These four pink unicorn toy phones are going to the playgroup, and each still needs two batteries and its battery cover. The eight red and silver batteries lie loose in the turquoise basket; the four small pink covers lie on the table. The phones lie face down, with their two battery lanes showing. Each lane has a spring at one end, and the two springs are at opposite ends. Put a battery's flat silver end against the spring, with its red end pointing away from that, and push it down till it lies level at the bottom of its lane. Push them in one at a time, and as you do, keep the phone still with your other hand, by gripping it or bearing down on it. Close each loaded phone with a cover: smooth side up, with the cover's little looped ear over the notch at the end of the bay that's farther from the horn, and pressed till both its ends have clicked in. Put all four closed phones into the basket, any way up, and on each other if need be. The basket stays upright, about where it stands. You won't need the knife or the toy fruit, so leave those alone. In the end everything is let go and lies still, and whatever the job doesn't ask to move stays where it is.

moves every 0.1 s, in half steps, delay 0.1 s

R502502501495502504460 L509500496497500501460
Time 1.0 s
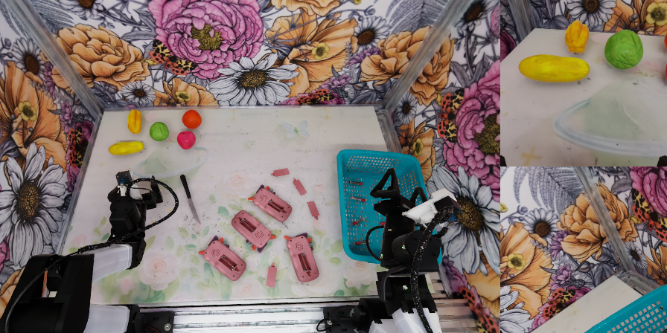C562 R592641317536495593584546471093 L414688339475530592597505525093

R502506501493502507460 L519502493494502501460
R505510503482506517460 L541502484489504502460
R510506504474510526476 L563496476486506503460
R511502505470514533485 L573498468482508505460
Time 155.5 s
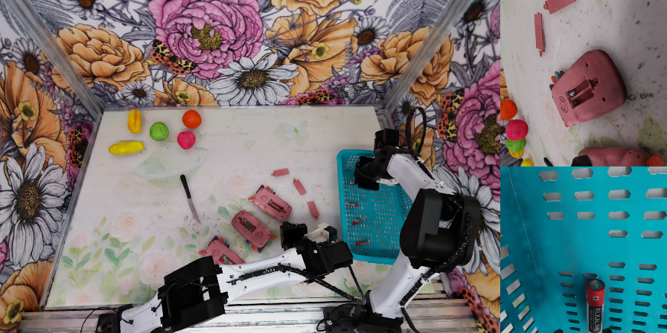C562 R591706347495597522484521404023 L527691306486564576512577437000

R498518496
R500506500
hold
R502500501500500500476
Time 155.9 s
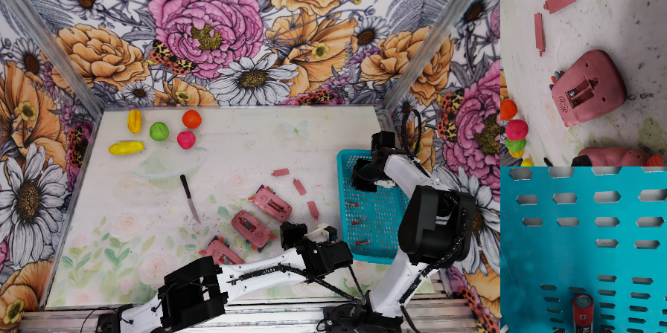C562 R591709347494598520484519403023 L527691306486564576512577437000

R502500501500500500476
R502500501500500500491
R500500500500500500491
R500500500500500500491
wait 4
R500486500 L498498499498506499500
R500470500 L496496495498510499500
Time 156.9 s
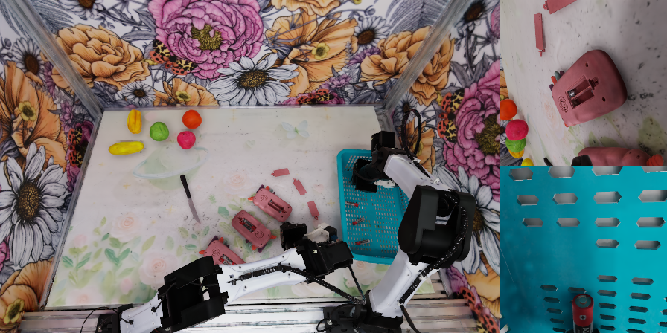C562 R591709347495598520484519403009 L527691306487564576512577437000

R500442500499486497491 L490490489496524500500
R500412500498472496491 L485484483493536500500
R500416504502474497491 L493482488494532498500
R500412500500466496491 L502478489496536495500
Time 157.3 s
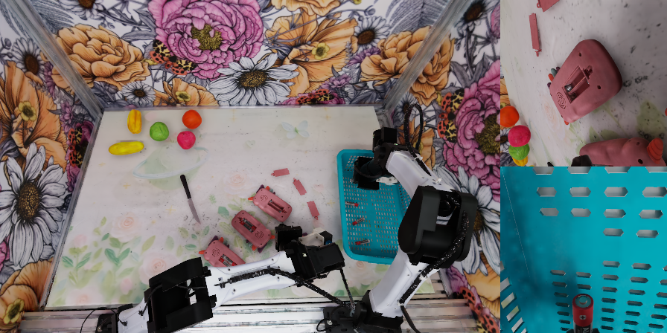C562 R591704347494598518490517402009 L523690304493565575504576435000

R498410489499458494491 L504484490498542496500
R498394492500450493491 L491494485497548501500
R499386494500446493491 L495484485499552497500
R497388486498444492491 L505478489503550495500
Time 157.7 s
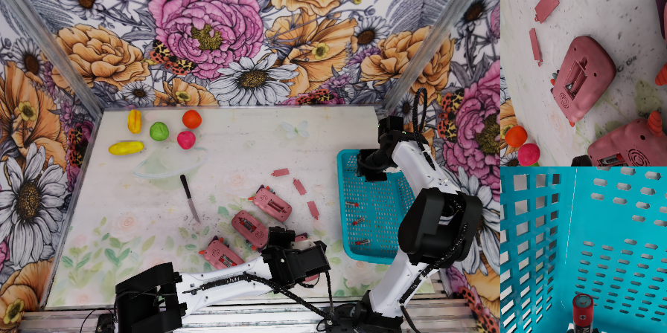C562 R591695348494599516510517402009 L520688301506567574492574434000

R493394481495442492491 L509480489504548493500
R484414473493442493491 L514486493504540493500
R477428469491440492491 L515492495503532495500
R463452465490440494491 L515496498503520495500
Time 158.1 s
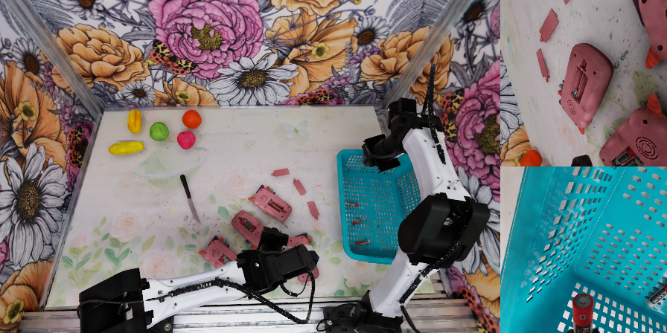C562 R590679349494599516539517410009 L519685299522566572479575438000

R453464463490440494491 L514498500503514495500
R443480463490440494491 L510500499500508496500
R435482464494442494491 L507500500500506496500
R432484466497442493491 L506500499500506496500
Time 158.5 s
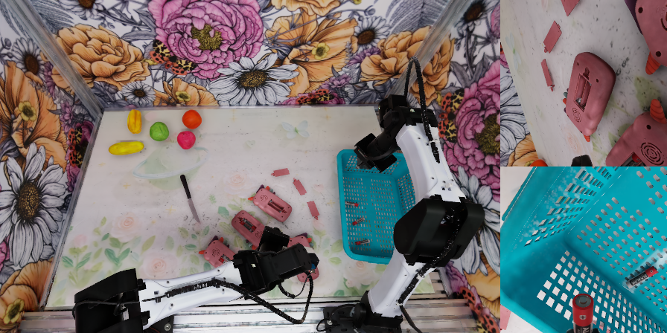C562 R582677345494599508565510424009 L520685299526565572477576439000

R430488460499444494491
R432482459500444493491
R433476460503446495491 L503496502
R434472465506446494491
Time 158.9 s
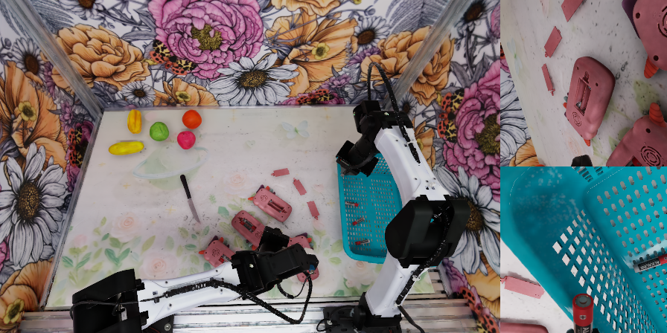C562 R571680341495600502582505443009 L521685299528565571477576440000

R434476465505446496491
R433478467505446496491
R432480469505446496491
R433480467504446498491
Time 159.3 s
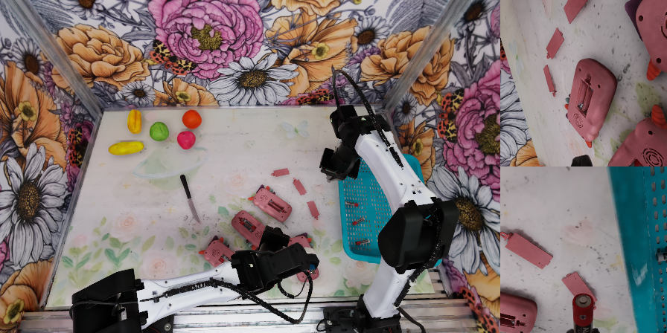C562 R560681336497600500595502468009 L521685299529564571477577440000

R435480468504446498491
R437480469503446499491
R438482467501446498491
R436484466501446498491
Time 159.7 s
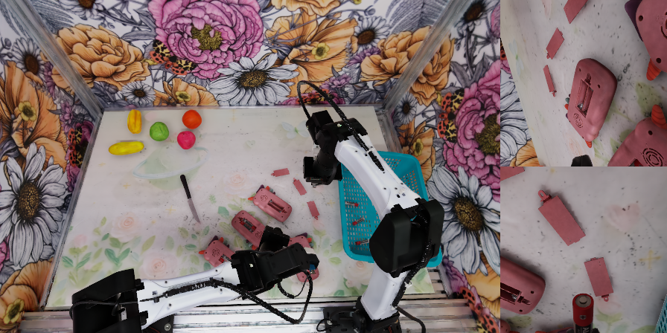C562 R548682332499600499600501496009 L521685299529564571477577440000

R435486464499446497491
R435490464497446498491
R437494465495448497491
R441500470493448496491
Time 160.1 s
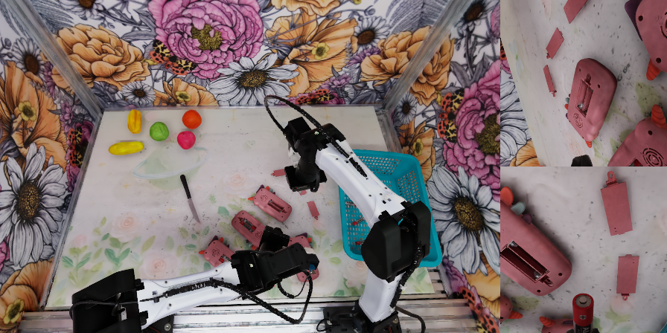C562 R535683327501600498596499528009 L521685299528564571477577440000

R443504473493448496491
R453512477495446497491
R461516480495446497491
R475526487494448498491
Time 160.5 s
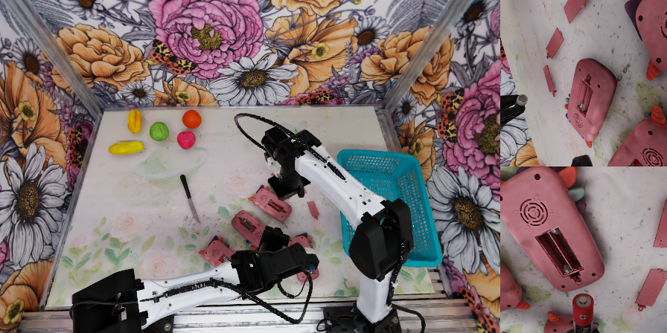C562 R527686324504600496587498550009 L521685299528564571477577440000

R484534492494452498491
R492534495494460498491
R497534493494466498491
R498528492496472500491
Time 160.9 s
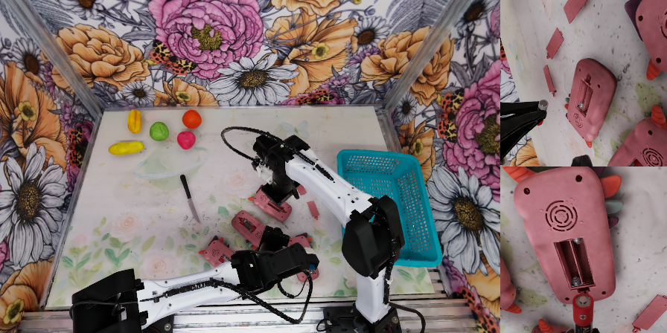C562 R524692323506600496572498569009 L521685299528564571477577440000

R501524491496478500491
R501520491496482500491
R500518493496482500491
R501514491496486500491
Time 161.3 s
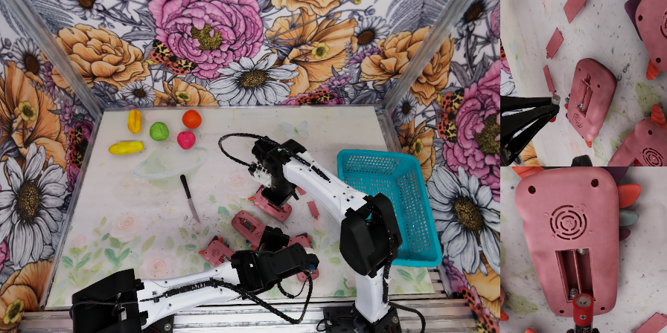C562 R524695323507600496566498575009 L521685299528564571477577440000

R502514489496488500491
R502516489494488498491
R502512489494490498491
R500508488496492500491
